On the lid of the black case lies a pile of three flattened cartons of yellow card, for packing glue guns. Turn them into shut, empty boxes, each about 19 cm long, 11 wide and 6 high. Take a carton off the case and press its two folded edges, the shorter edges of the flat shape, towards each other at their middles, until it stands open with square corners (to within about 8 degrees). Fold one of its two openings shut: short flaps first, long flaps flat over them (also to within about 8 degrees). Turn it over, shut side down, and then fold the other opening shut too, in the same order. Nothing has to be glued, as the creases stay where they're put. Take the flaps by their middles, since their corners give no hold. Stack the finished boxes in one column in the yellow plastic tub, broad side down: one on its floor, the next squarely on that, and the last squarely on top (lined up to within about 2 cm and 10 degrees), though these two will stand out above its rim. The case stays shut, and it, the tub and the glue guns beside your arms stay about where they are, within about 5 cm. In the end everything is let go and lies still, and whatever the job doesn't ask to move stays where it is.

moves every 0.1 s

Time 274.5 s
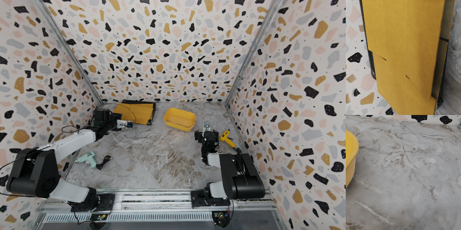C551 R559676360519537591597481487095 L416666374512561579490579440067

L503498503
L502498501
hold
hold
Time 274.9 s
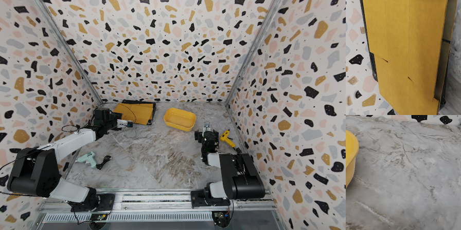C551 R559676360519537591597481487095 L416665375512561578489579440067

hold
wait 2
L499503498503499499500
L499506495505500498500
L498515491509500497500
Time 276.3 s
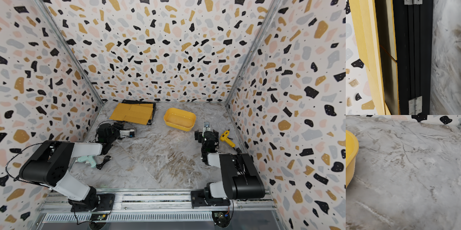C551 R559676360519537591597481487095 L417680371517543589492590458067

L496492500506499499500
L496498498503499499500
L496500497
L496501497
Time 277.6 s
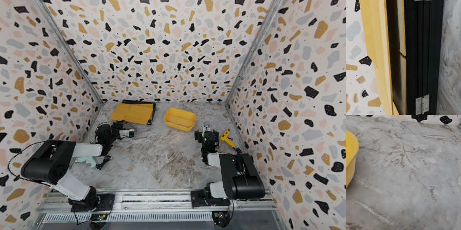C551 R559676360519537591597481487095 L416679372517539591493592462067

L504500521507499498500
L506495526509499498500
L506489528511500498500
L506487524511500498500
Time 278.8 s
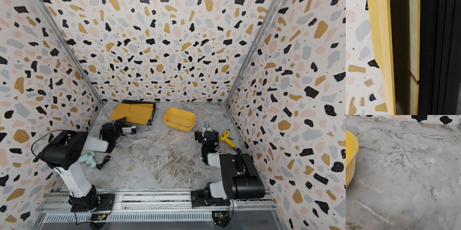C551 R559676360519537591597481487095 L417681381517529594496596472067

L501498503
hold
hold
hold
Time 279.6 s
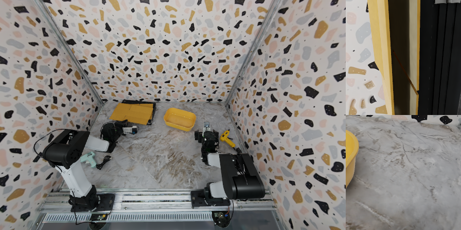C551 R559676360519537591597481487095 L418682382518528594496596472020

L498501501500499500481
L498500501
L498500501
L498500502
L498496502
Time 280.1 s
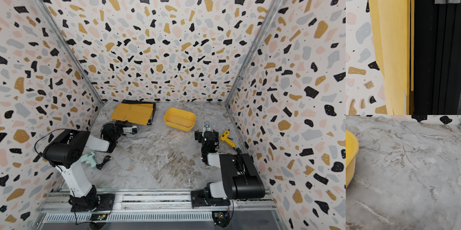C551 R559676360519537591597481487095 L418682382518528594496596472003

L498493502
L498483499499499501498
L498473497497500501498
L497458494496500502498
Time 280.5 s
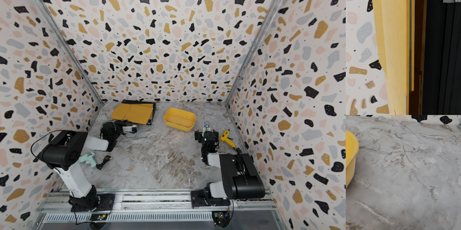C551 R559676360519537591597481487095 L418678382517529594496596471003

L497447493495500502498
L497455492494500502499
L497469491493500502499
L497492490492499502500
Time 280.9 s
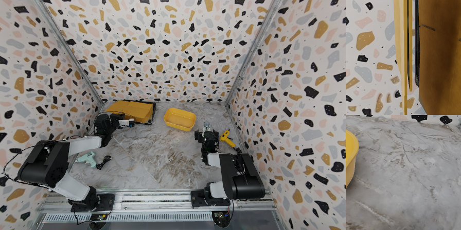C551 R559676360519537591597481487095 L418662382517529594496596471001

L497504491492499502500
L497504493495499502500
L499497495
L499492497
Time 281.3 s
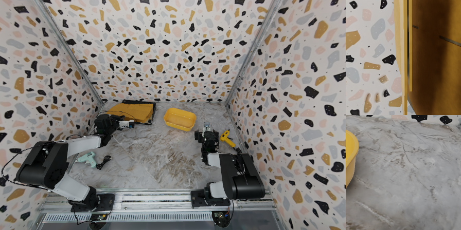C551 R559676360519537591597481487095 L417666380516536592495593465001

L499491497
L499490498
L500491499
L500495499
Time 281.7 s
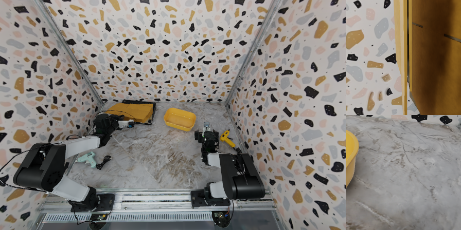C551 R559676360519537591597481487095 L417663380516535592495594466001

hold
hold
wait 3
R495500492497501503500 L505499493
R491501484493503505500 L510498485
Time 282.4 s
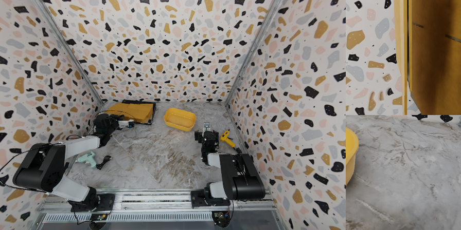C551 R559677359519539590597481487095 L418662379516534593494594466001

R482501467486507511500 L520497468499502500500
R475503453480510516500 L526500455
R472508441473514520495 L531502446497503500500
R474514434468517521495 L531503444496504499500
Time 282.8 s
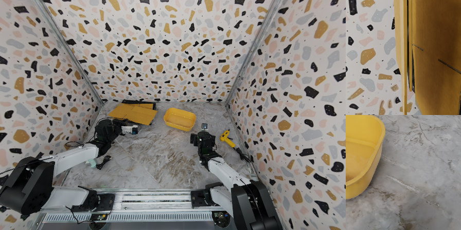C551 R549673350515550585599492487093 L428659368521533592491595469001

R476521427463519521494 L530505443495504500500
R479524421461520520500 L528507444494503500500
R480522418461520519495 L529511444493503501500
R479516417463520519500 L528516445492503501500
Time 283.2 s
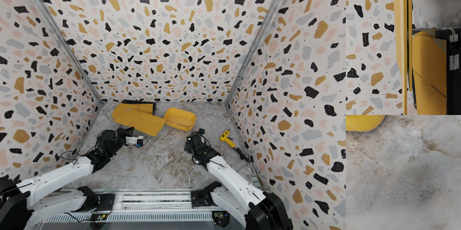C551 R538676332509577563597507477087 L443654349531532590488595471001

R477512419464520520500 L528524448492502502500
R476508421466520520500 L528530451492501503500
R479505431470518517495 L525535459493500503500
R482503440474516515495 L521534466494499502500
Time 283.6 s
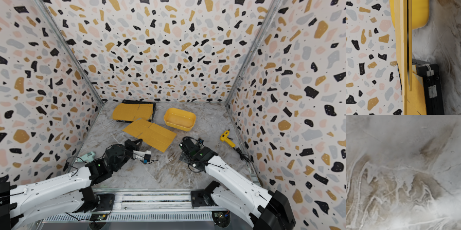C551 R528680309498595531590515459082 L459659329542536583483593468001

R490500457481513510500 L521533470495498502500
R494498471487510507500 L524532470496498501500
R498496483492507504500 L530532466497500500500
R500495490495504502500 L532531465498500499500
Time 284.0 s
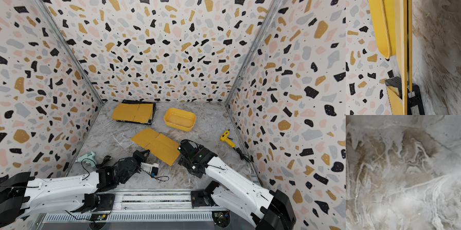C551 R526681301494598519585515449081 L470668316545542579476591466001

R501494493497503500500 L528534471499500498500
R502494495 L524536477499499497500
R502495496 L515540487499499496500
R503496496 L508547493499500495500
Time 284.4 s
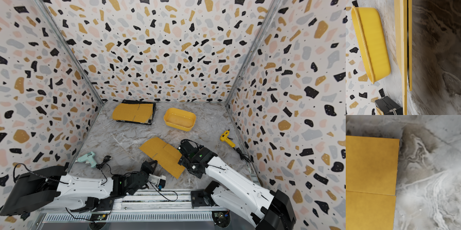C551 R526680300493598518584516448081 L479681307549545575471589466001

R502496497 L502543499498500496514
R502497498 L501534501498500495508
R501498499 L502521500497500496516
L501516500496500496509
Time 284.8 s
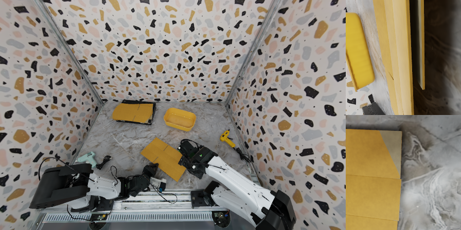C551 R526679299494598517584515447081 L480691306549545574471589465013

L496514497494499499511
L492516494492499502505
L486517488490499505500
L481516483489499508500
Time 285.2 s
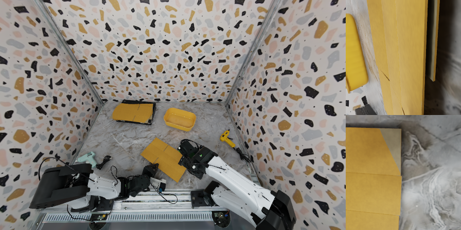C551 R526679299494598517584514447081 L479692305549549572472587460024

R499501501 L477511478489499508500
R499501502 L473511474488499509500
R497503503 L469507479488496509500
R496505504 L466504485488493509500
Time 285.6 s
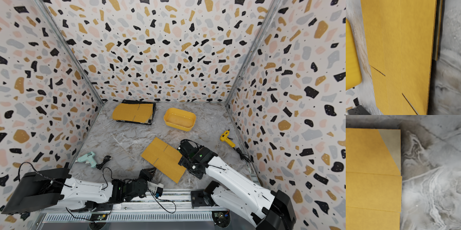C551 R526679299494598517584514447081 L477689298550554568471584455024

R494507506 L466497497484484506500
R492508507 L468491506479477504500
R491509508 L472491518474471501494
R491509508 L470499527471468501494
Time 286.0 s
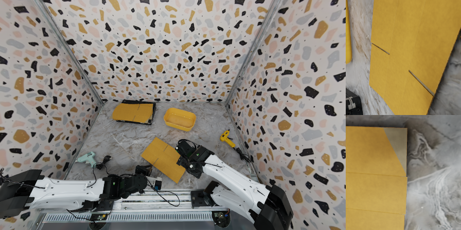C551 R524681300494599516584513447081 L472679301540564566487575435020

R491510509 L468514533467465501493
R491510509 L471523534464465501500
R491511509 L476529534462465499494
R491511509 L480529533462465497500
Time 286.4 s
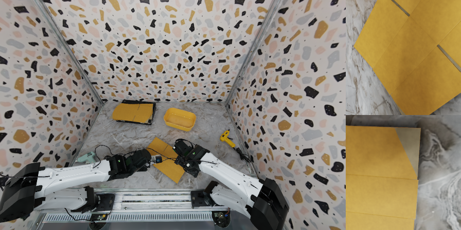C551 R521683302494599516584514447081 L465680317521580556520553417013

R492511509 L483527531462465495500
R492511509 L485525530462465494500
R493510509 L485524528462465494500
R494509507 L485524526461464494500
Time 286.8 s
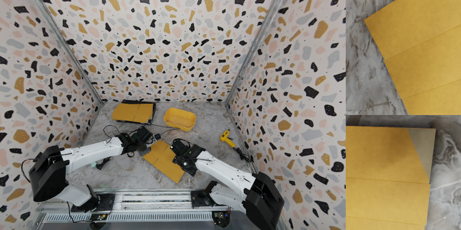C551 R518685304494599516584514447081 L462682332514591539551527418012

R497507506 L485524521462466495495
R499505504 L486524517463468495495
R500505503 L487522506468475497493
R501505502 L488520498472480498500
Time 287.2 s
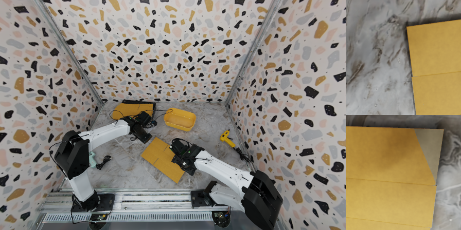C551 R517686305493598517584515447081 L460685346515597516577499437000

R501505502 L490517488479488500500
R502505501 L492516485484493501500
R502504500 L493516485487496502500
R502503499 L493515488489497503500
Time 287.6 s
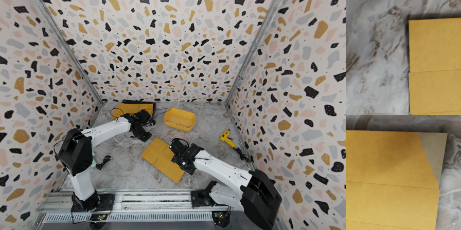C551 R517686305494598518584515447081 L459685345517598509581492442000

R502503498 L493515490491497503500
R502502498 L493515491491497503500
R501501499 L493513492493498503500
R501501499 L495509494495498502500
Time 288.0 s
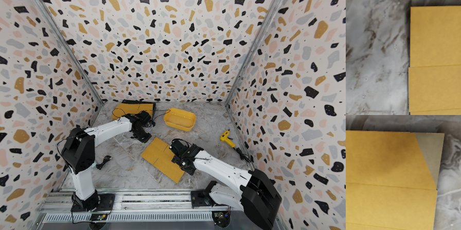C551 R517687305494598518584514447081 L458688343515599504582490444000

L498503497
hold
hold
hold
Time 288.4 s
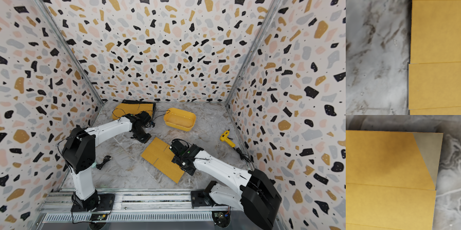C551 R518687305495598517584514447081 L458689342514599502583489445000

hold
R497508499500500501500 L500509501499501501500
R494516499499500502500 L499518501
R491525498498501502500 L499527502498502502500
R488529499498501503500 L499533503499502501500
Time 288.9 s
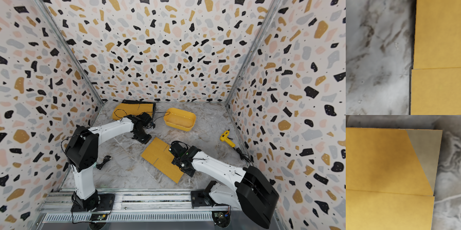C551 R518692304496599516584512447081 L458692342513599500583489446000

R487524501499501504500 L499530502
R489519503500501505500 L499526501
R490512504501501505500 L501518502501503499500
R491510503501501505500 L502514503502503499500
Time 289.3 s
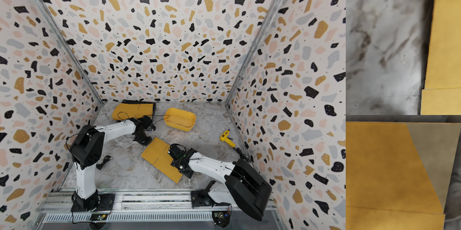C551 R517700304496599515583512446081 L457700342512599498583489446000

R493506502500500504500 L501510502
R493504501500500504500 L499508500
R493504501500500504500 L499507500
R493504501500500504500 L499507499
R493504501500500504500 L499507499
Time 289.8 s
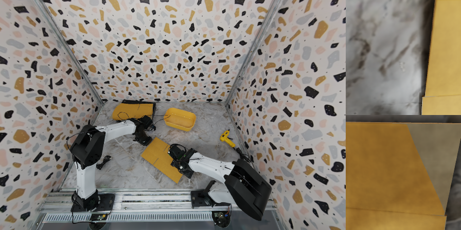C551 R517700304496599515583512446081 L458701343513599499583489445000

R493504501500500504500 L498507499
R493504501500500504500 L498507499
R493504501500500504500 L498507499
R493504501500500504500 L498507499
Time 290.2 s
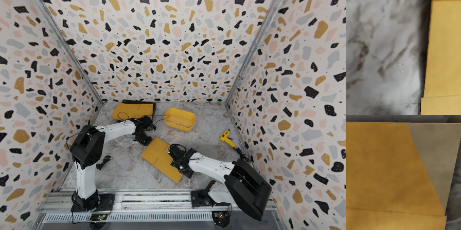C551 R517700304496599515583512446081 L458701343513599499582488444000

R493504501500500504500 L498507498
R493504501500500504500 L498507498
R493504501500500504500 L497507498
R493504501500500504500 L497507498
R495499500500500504500 L497507498
R497494499500500504500 L497507498
R497493498500500504500 L497507498
R497491498500500503500 L497507498
R496495499 L497507498
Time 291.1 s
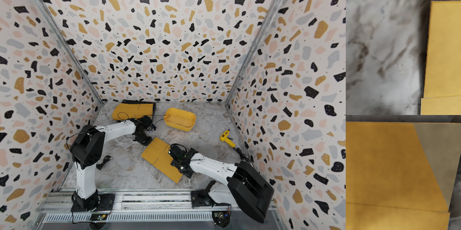C551 R516699304493598517583515446081 L458701343513599499582488444000

R495499500 L497507498
R492501503 L497507498
R489502505 L497507498
R485500507 L497507498
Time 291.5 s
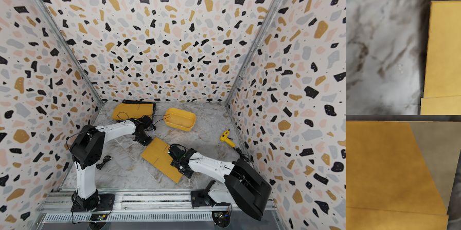C551 R516700304495599515583512446081 L458701343513599499582488444000

R482498510500500503500 L497507498
R482498510500500503500 L497507498
R483498510500500503500 L497507498
R486498507500500504500 L497507498
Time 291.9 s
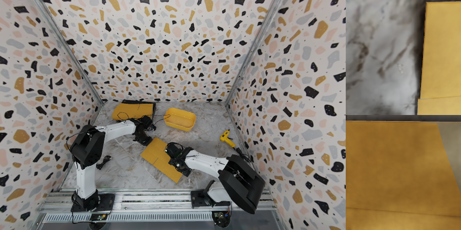C551 R513700306496599515583512446081 L458701343513599499582488444000

R488498505501500504500 L497507498
R490498504501500504500 L497507498
R490498504501500504500 L497507498
R490498504501500504500 L497507498
R490498504501500504500 L497507498
R490498504501500504500 L497507498
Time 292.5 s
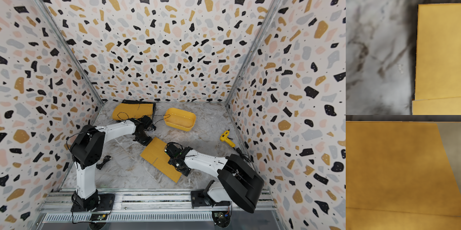C551 R513700306495599515583512446081 L458701343514599499582488444000

R492498503500500503500 L497507498
R492498503500500503500 L497507498
R493498503501500503500 L498507497
R493498503501500503500 L498507496
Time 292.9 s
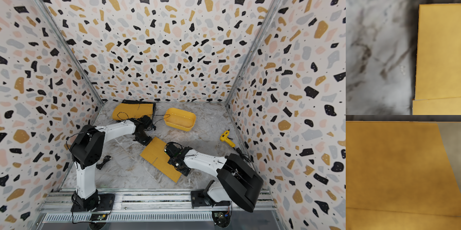C551 R512700306495599514583512445081 L458701344514599500582488444000

R494498503501500503500 L498507496
R494498503501500503500 L498507496
R494498503 L497507496
R495498503 L497507496
R495498503 L498507496
R496498503 L498507495
R497498503 L498507494
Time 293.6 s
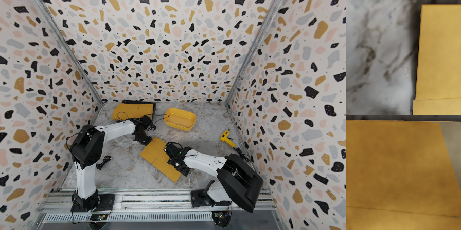C551 R511700306494599514583513445081 L458701344514599501582489444000

R497499503 L498507494
R497499503 L498507495
R497499503 L498507495
R497499503 L498507495
R497499503 L498507494
R497499503 L498507494
R497499503 L498507494
R497499503 L498507494
R497499503 L498507494
R496499504502499502500 L498507494
R495498505503499503500 L499506494
R493498507504499504500 L499506493
R491498509505499505500 L500505493
R491496509505499506500 L500505493
R491494509506499506500 L500504493
R491490509507499507500 L500504493
R492486508507499508500 L501504492497500501500
R493482508508499509500 L502504491497500501500
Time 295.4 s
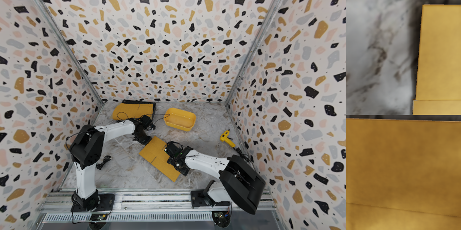C551 R510699307490598516582517445081 L457701345512599503583491445000

R495481507508499508500 L503505489496501500500
R496478507509499509500 L503504489496501500500
R495475507509498510500 L503504489496501500500
R494470508510498512500 L503504490495501499500
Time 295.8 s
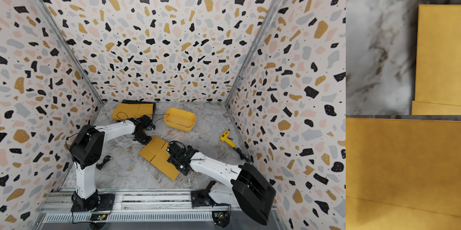C551 R509692307482596522580527447081 L457701345512599503583492445000

R493468508511498512500 L503504490495501498500
R491467509509497510500 L502503490491502493500
R490467510507497507500 L502502490488502489500
R486468513504498503500 L503500490484503484500
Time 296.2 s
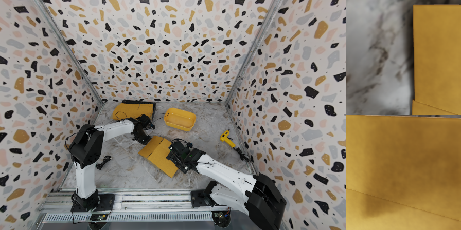C551 R504682310469591529576542451081 L457701345517598499582485445000

R486471514501499499500 L504499490483504481500
R490482511498500494500 L504498491483505481500
R494493507495500491500 L504497491484505481500
R498501503494500489500 L503497492485505484500
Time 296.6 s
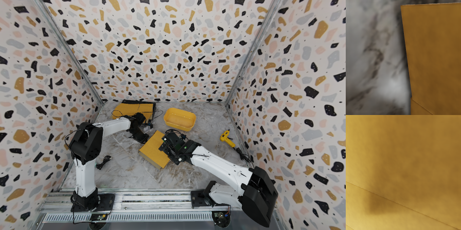C551 R493671318463587533574549455081 L457700345536592486576463447000

R501505502494501489500 L503496492487505485500
R509508497494502489500 L502496493490504490500
R511510496494502489500 L501496494493503493500
R512511496494502489500 L500496495494503495500
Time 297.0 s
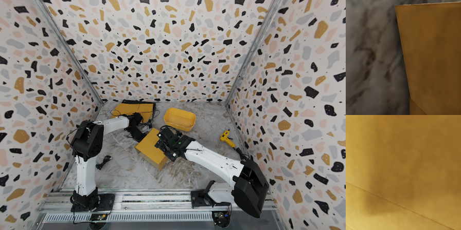C551 R488670321463588531575548454081 L457700344546586478570450450000

R511510497495502489500 L500496497496502496500
R509508499496502491500 L500496498497502497500
R508506500497502492500 L500496498497502499500
R506505501498502493500 L500496498
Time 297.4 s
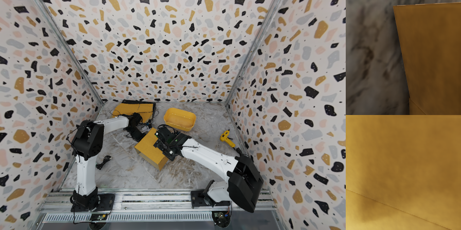C551 R487671321467590529576544452081 L457700344548584476568447450000

R505504502499501493500 L500496499
R503502503500501494500 L500496499
R502501505501501495500 L500496499
R502500505501501496500 L501496499
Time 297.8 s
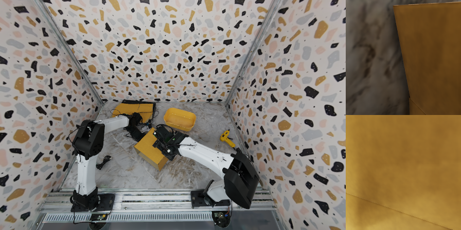C551 R487673322469591527577541451081 L457700344548584474568446451000

R502499505502501497500 L501496499
R503497505502501497500 L502496500
R503496505502501497500 L502497500
R503496505502501497500 L502497500
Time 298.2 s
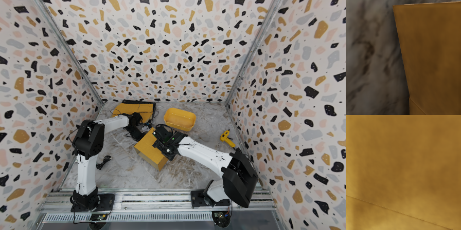C551 R487673322470592526578539451081 L456700343547584473568446451000

R503497505502501498500 L502498500
R503497504503501498500 L502498500
R502498504503501499500 L502498500
R502498503 L502498500
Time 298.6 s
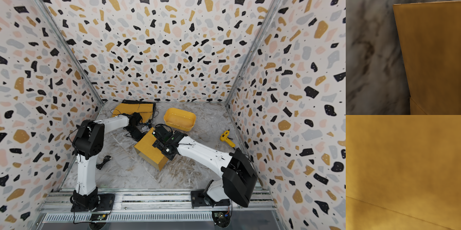C551 R487673322471592527578539451081 L456700343547584473568446451000

R502498503 L502498500
R501498502 L502498500
R501498502 L502498500
R500498501 L502498500
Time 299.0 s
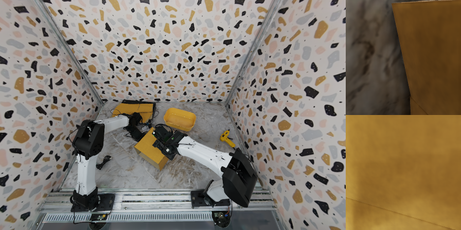C551 R487673322472592528578539451081 L456700343547584473568446451000

L502498500
L501498500
L501498500
L501498500
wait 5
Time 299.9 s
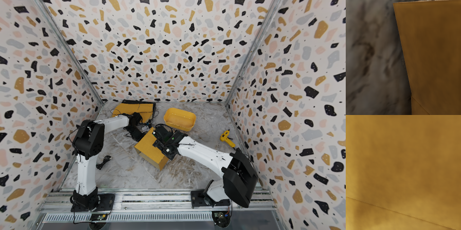C551 R487672323472592529578539451081 L456700344547584473568446451000

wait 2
R504498498 L496493503
R508495495 L490487507
R516490495 L482474512
R523488495 L473465516
R527490499498496495500 L470456515
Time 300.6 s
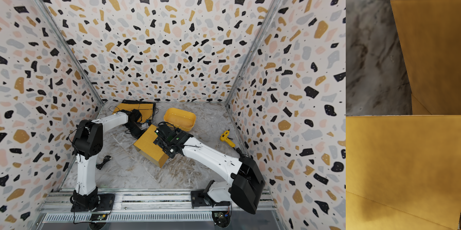C551 R488666324466588534575547453081 L456694345547584473566446448000

R531494502498492492500 L469451512500498500500
R530501503500484488489 L472451508506500502514
R528507501502477485489 L476452505512503504507
R524511504504472484485 L479452503524509506512
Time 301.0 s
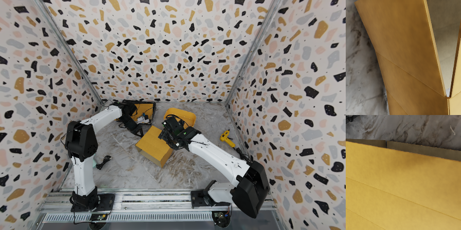C551 R493658333463583542580551468069 L452677347548585477563448441009

R519512507506469484490 L479454506534513509506
R515514509507469485487 L481462502539515510514
R511517509507469486492 L482471501540515511508
R507521510506468486488 L484486497541514512513
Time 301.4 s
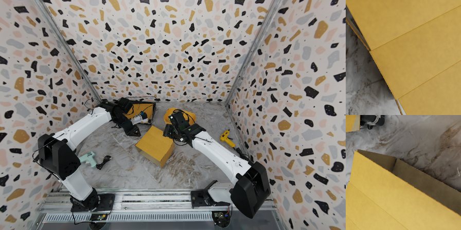C551 R495655341459578547587549494054 L452662340543590495552471419022

R506526511506468486492 L486495495543514511509
R505529513507467485485 L490500490548515511517
R504528514508465486489 L493497491553515509512
R502531514509464486485 L497493493557515507517
